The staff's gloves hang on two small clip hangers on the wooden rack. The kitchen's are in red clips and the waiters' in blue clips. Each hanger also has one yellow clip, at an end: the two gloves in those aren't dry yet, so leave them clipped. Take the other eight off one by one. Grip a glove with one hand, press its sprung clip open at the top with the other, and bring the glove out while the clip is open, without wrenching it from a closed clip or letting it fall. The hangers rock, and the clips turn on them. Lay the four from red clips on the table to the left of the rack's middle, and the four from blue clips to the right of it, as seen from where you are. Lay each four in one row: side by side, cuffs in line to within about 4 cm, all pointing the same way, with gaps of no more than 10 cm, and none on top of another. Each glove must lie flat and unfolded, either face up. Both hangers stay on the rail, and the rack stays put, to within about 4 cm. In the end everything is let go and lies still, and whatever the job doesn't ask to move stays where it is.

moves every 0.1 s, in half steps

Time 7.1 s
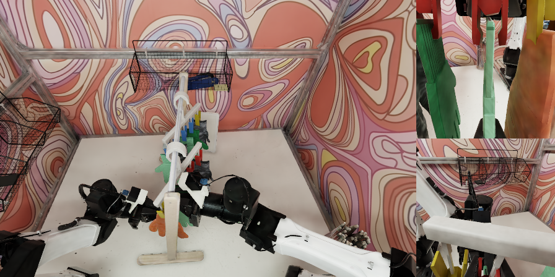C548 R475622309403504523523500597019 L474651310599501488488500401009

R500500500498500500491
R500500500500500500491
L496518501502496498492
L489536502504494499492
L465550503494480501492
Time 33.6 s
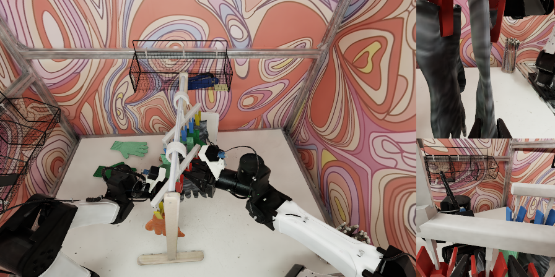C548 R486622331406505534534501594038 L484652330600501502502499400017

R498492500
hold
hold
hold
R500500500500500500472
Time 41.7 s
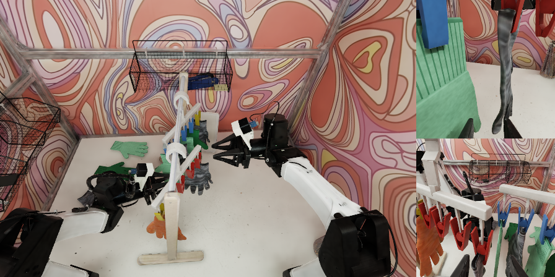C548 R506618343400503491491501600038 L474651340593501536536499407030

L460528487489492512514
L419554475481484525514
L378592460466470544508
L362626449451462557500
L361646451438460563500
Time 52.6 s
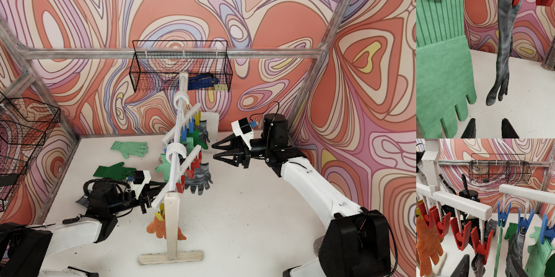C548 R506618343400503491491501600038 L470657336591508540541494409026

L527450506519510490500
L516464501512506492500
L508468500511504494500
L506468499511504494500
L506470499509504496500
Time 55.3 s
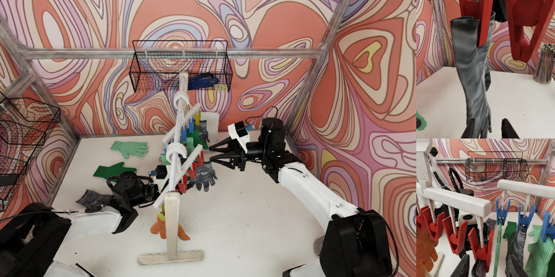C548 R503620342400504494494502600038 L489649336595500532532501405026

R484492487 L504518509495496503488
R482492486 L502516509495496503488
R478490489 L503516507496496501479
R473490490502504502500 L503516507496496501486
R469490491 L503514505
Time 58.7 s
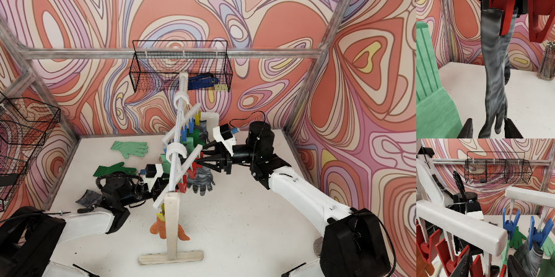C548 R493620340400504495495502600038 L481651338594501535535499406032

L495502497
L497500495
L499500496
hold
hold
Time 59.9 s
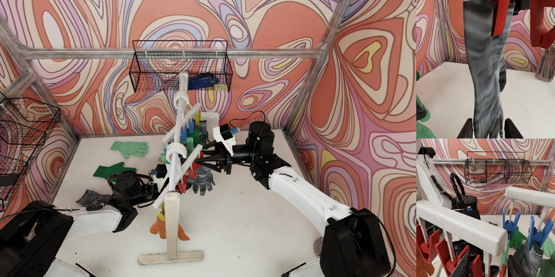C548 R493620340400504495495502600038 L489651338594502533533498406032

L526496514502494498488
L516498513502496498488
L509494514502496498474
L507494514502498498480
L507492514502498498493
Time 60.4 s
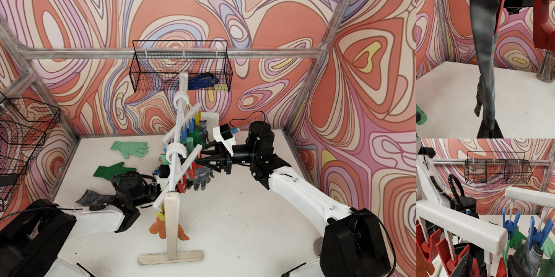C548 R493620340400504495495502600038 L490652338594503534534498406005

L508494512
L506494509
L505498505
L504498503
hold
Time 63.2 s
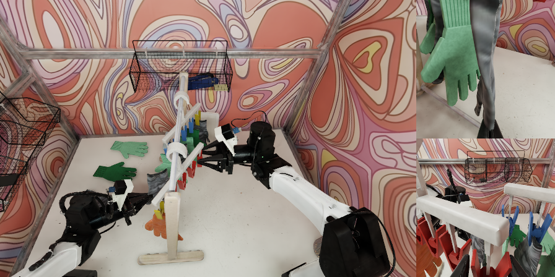C548 R495621341400504495495504600038 L455658327582514556557491418004

R570484490 L401582438421442508496
R560476488506496501500 L400584451414424500497
R546468483510496502500 L398576462417412495496
R524466483514496503500 L400564471424404484496
R513462484515496505500 L399560475429398479496
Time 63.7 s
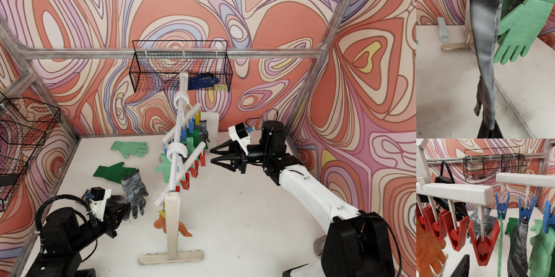C548 R504622342400505496496508600038 L437663321549536579586468461004

R511472498517498506500 L399556477439394471496
R512480513521500506500 L401546475447394469497
R513510546519506506493 L405538476456396464496
R513542574515508505493 L407532474463398462497
R513578603509512504495 L423532478472414459497
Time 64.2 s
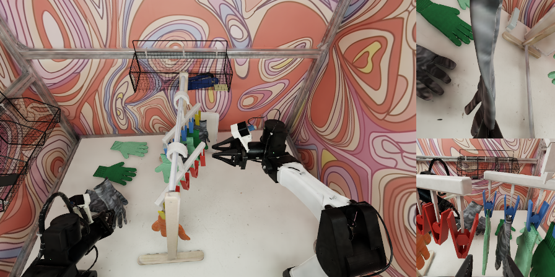C548 R506627350400503499499501600032 L423669318512555583583448523004

R513592615507516504500 L437532481476430458496
R513588613509516506500 L435538487487450456497
R514574609513518507500 L430540492497466456496
R511548596515516505500 L423554486501474455497
R507530583517514506500 L438566485504488454497
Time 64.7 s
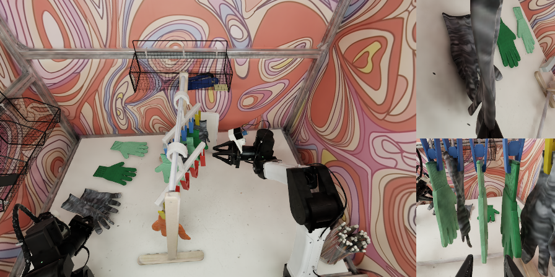C548 R508651370400502507508508599031 L402677314489561578548434558004

R504508560516510503500 L458562487504502450497
R501502543514508503500 L469552493508510451496
R503492527510506502500 L479540494507514457496
R504484519510506502500 L477528493507510467496
R503482515510504502500 L477514491503506478496
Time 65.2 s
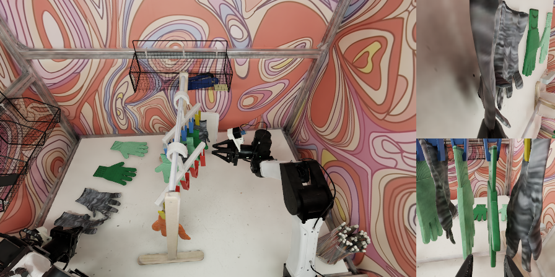C548 R507654375400501510510505599031 L392688310508565576517424563004

R503484513508504502500 L481520484492500482496
R503486513508504502500 L489522475482498488537
R503486513506504501500 L490526467473494492537
R504488511506504501500 L497528448458490497525
R504492509 L503526435447488501500
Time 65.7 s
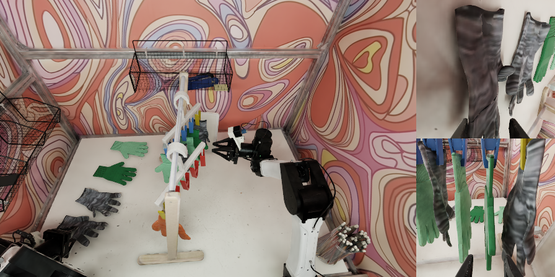C548 R508652376401500511511502599031 L387692306508574567511433573040

R503496505 L503522417434484505500
L504516403423480504500
L515488409434482503500
L525462419447482501500
L544430456474502505500
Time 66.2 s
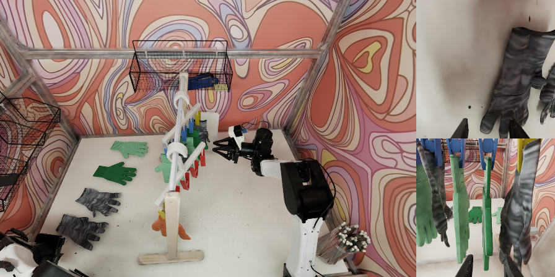C548 R508652377401499512512501599031 L383687295493592539511462592040

L561414490495520505500
L579416531517550508500
L590424558529570510500
L599434576538584512500
L600432586546590516500
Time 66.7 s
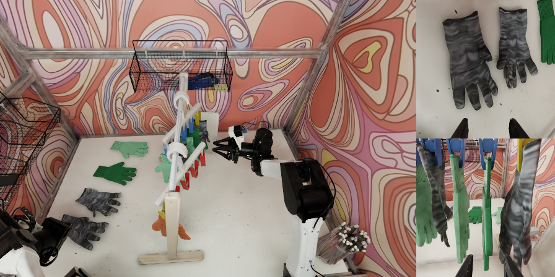C548 R508652377401499512512501599031 L394670304496584554548454575040

L597430592552592517500
L594426597558592518500
L593418601562592517500
L593412603564592515500
L595406604567594514500
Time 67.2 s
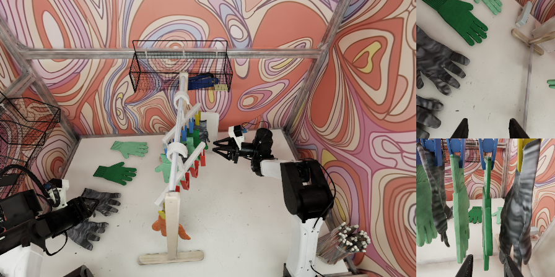C548 R508652377401499512512501599031 L412658322527565571582446518040

L597402604567594512500
L601396603570594508500
L603392601572594507500
L605390602573592501500
L606386600576592499500
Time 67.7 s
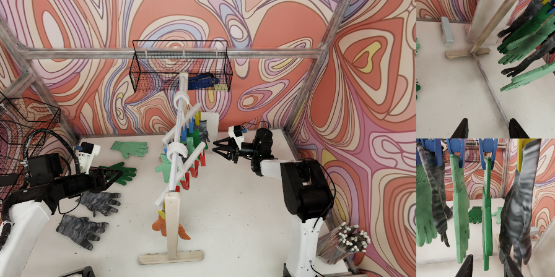C548 R508652377401499512512501599031 L431644345565543562575453453040

L608388600577590494500
L606390598575586491500
L609398592570582486500
L610402588567578483500
L610414578559572480500
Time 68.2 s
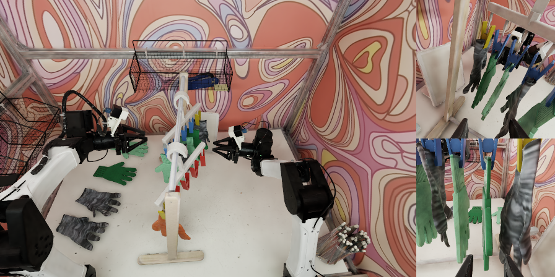C548 R508652377401499512512501599031 L449628368590521537542476412040

L606426569551566480500
L596446547537554481500
L586460530526546485500
L566476508513534488500
L551484502506526493500
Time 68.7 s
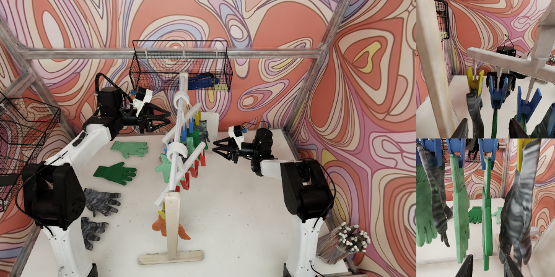C548 R508652377401499512512501599031 L470619382599506509509499400040

L528492494501516496500
L514496493498510498500
L504504491495508497500
L502506490494506499500
L502506490494506499500
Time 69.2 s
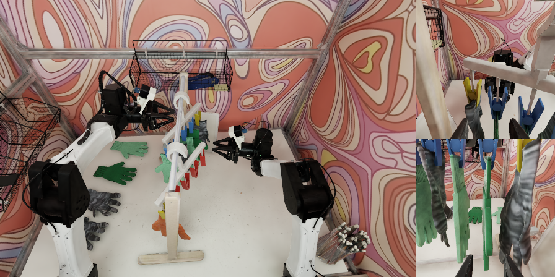C548 R508652377401499512512501599031 L473617382600505506506501400040

L502510490492506498500
L502510492492506498500
L501510494494504499500
L501510496
L500508500
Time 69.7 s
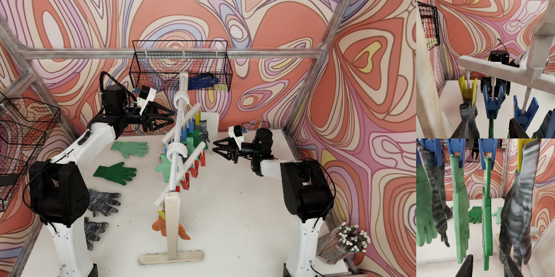C548 R508652377401499512512501599031 L473618381600504503503499400040

L500504500
L500500502
hold
R489498506500504500494 L506502501500502500494
R480494510498508500494 L510504500500502500494
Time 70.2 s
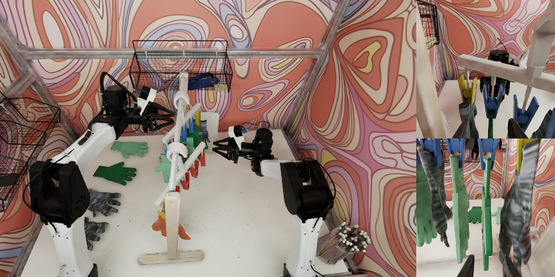C548 R508652377401499513513502599027 L473618381600504503503498400036

R464494515498512500500 L515504499
R450494514500512500500 L515500499502504500500
R436492511502510500500 L515500499
R435494509500510500500 L514502501
R441496508500508500500 L514498501502502500500
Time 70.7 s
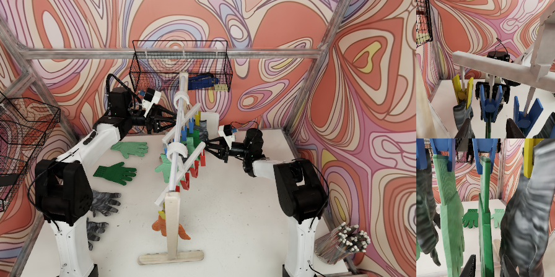C548 R498652378401500517517502599026 L477620380600504500500497400035

R445496507500508500500 L514494501
R464496507 L514496503504502501500
R479496504500504500500 L514494503
R491496504 L514492503506502499500
R495496503 L514492503
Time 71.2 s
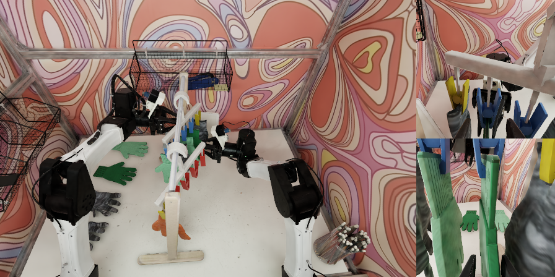C548 R493652378402500518518502598026 L479621380600504498498496400035

R495494503502502500488 L514492503506502499500
R495494503502500500488 L515492505
R495494503502500500480 L520490504
R496494501502500500486 L523486505504502501500
R496496499502500500493 L528484504
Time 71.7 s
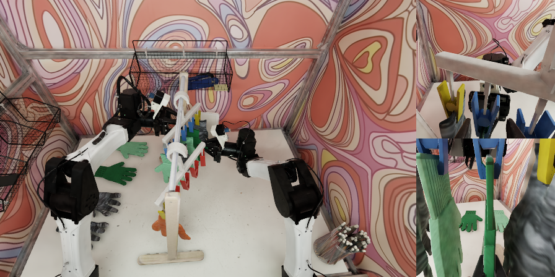C548 R493652379402500519519502598008 L484622380600504494495497400035

R496496499502500500493 L530486504
R496496499502500500493 L530492504502498500500
R496496499 L529494506504498501500
R496496497 L527494506
R496498497 L528496502
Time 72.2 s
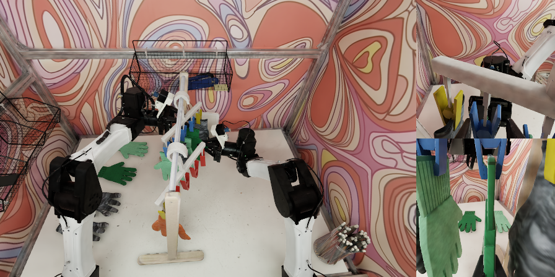C548 R493652379402500519519502598008 L487622380600504494494497400034

R496500497 L525496499
L514492501
R504498501 L503488507
R504498501 L498488508
R504498501 L498488508
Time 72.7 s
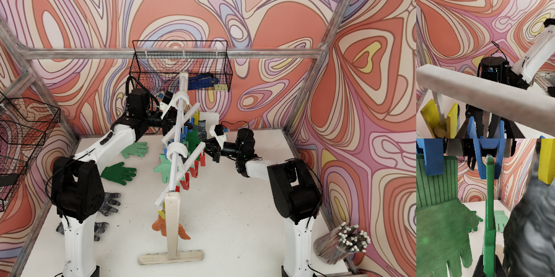C548 R492652379402500519519502598008 L490622379600505493493497400034

R504498501 L498490508
R504498501 L499492506
R504498501 L499496504
hold
hold
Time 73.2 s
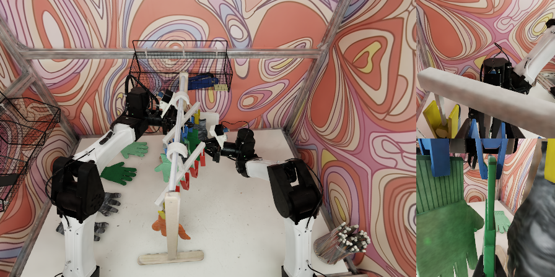C548 R492652379402500519519502598008 L490621380600505494494498400034

hold
hold
hold
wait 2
L498498500500502500475
L498498500500502500475
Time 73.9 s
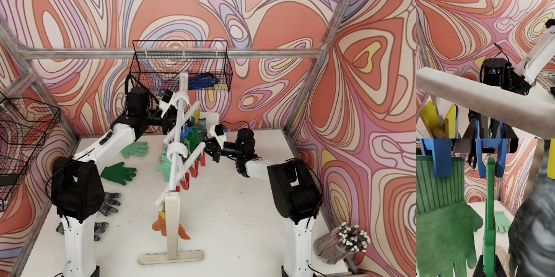C548 R492651378402500519519501598008 L490620379600504494494500400022

L500500500500502500486
L500512500496500501491
L500510500496500501491
L500510502496500501491
R505518497500500500493 L500510500
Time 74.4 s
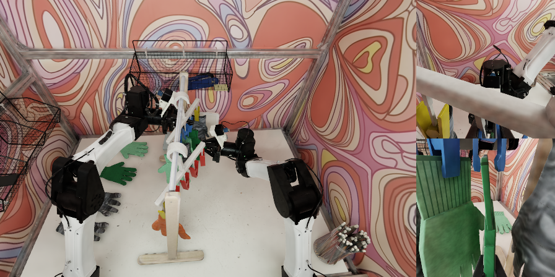C548 R492651378402500519519501598008 L490620379600504493493500400020

R509536494504498501493 L502510502
R535550487505500497493 L502510502
R562562484504500493493 L502508502
R609558478505510485493 L499508504
R642546475511516478493 L500508502
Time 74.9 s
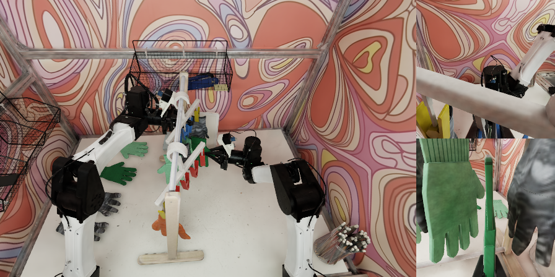C548 R503663376403505523523502597008 L490620379600504492492499400020

R661530481518530463493 L498508502498498500519
R667510492527538450493 L498506502498500500519
R655506530528546443493 L482500500500498500512
R647520561521552437493 L468482497
R626530602513554439493 L444468494509494498500
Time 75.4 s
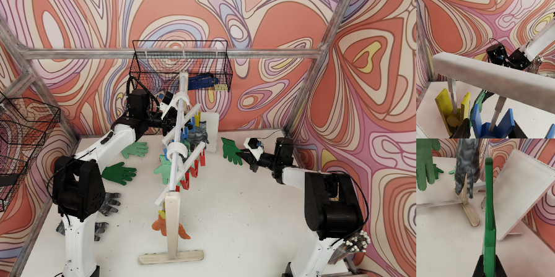C548 R533664380416522549545480587008 L489624380600506494495494400037

R614520630510552443493 L424462492509492498500
R606516649507550446493 L427454479511492496495
R603530652500550449493 L438436463517496495495
R605546644492550449493 L458426446522500494500
R605548641488550449493 L467422442524502495500
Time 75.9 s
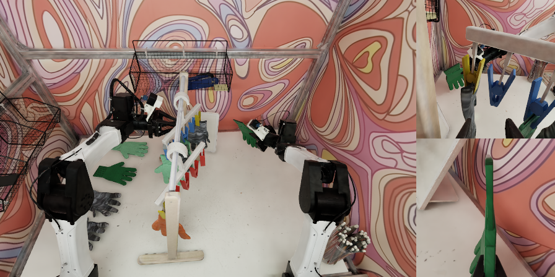C548 R553665412449541575559453566008 L475627382600507504505489401033

R606546630486548450493 L474430439522502494500
R605546622486546452493 L475436442521502496500
R592552597486536458493 L472440447521502496500
R578558576487528463493 L472440449521502496500
R541564539487514463493 L479446455517502495500
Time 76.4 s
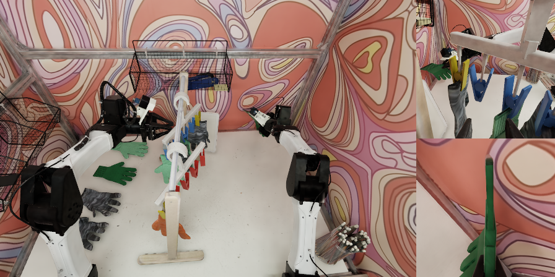C548 R568670436479552583558439553008 L471625376600507507507491401033

R508560518488504461493 L484450458517504495500
R470556498488494459493 L491448465517504495500
R440550492489488457493 L494446470517506495500
R420550483489482455493 L494444472517506495500
R419558475486480452493 L496444473519506496500
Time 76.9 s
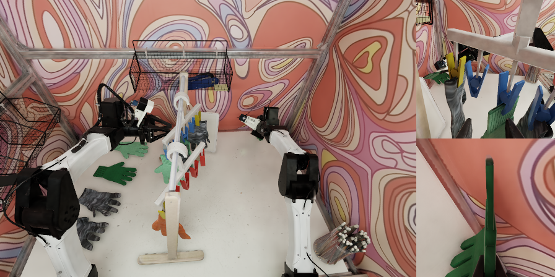C548 R561678436488560579539429559008 L471625374600507507508490401033

R438570467482482449493 L496444473519506496500
R455570460480484449493 L496444473519506496500
R474566458482486451493 L495450474517504497500
R482558457483486454493 L497468483511504498500
R492544460488488461533 L499490494
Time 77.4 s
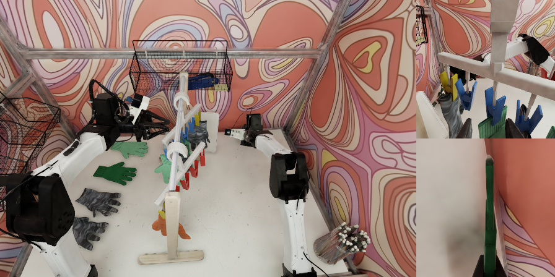C548 R551689429496569573514428568008 L470617370600504505505498400033

R495524464490490467533 L499504504
R500516453490494480525 L501508506
R499496447492496488500 L501508506
R498474432491500502500 L501508506
R494462421487504512500 L501506506
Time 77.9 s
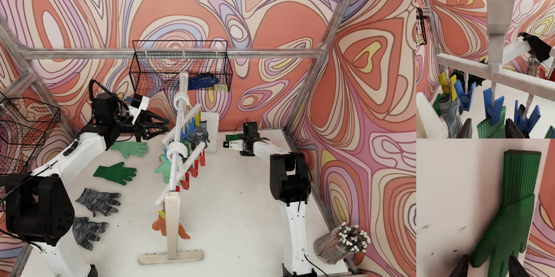C548 R552698417502577564503436577040 L470617370600504505505499400033

R485430436492510527500 L501506506
R478404450497514542500 L501506506
R447370462513506564490 L501508506
R422352461526496579490 L501508504
R393360437531482594494 L500504502
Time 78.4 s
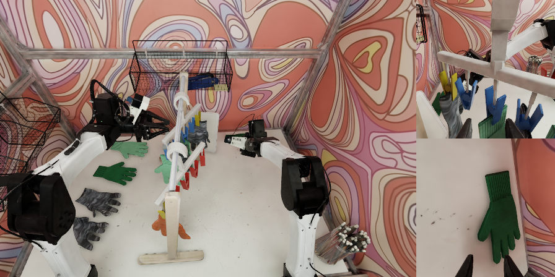C548 R545682406484573567523437574031 L470618370600504505505498400033

R375366423533470605500
R370380409524460609500
R369384405516454612500
R375384402503448611500
R383384394492444607500
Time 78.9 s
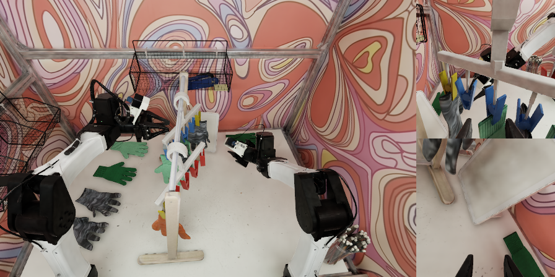C548 R526669388435542563545454577031 L470618371600504505505498400033

R394384390482438598500
R403386386473432590500
R412398392470430577500
R417412397466430566500
R429442418467444548500
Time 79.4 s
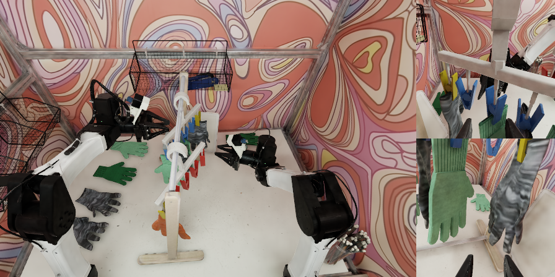C548 R511654374407510535533485593031 L470618371600504505505498400033

R441474439469456532500
R461494461476472517500
R476502477486484507500
R488502487491490502500
R491504492494494501500
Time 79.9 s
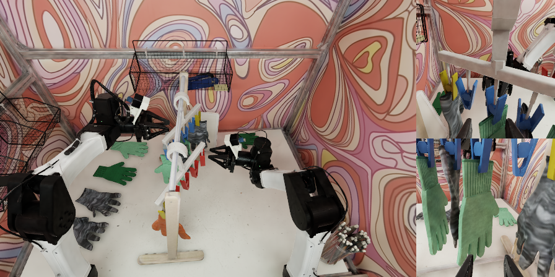C548 R504651367402500518518499598031 L470618371600504505505498400033

R493504494494494501500
R493504494494496501500
R493504494496496501500
R493504496
R495504497
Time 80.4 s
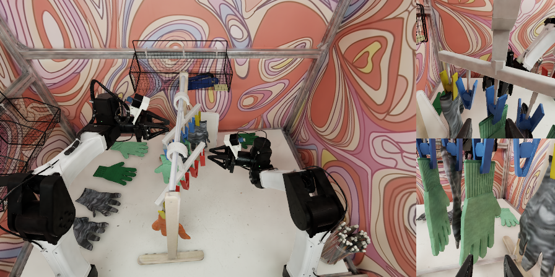C548 R504651366401500517517500599031 L470618371600505505505498400033

R496504499
hold
hold
hold
hold
R481498494502520500500
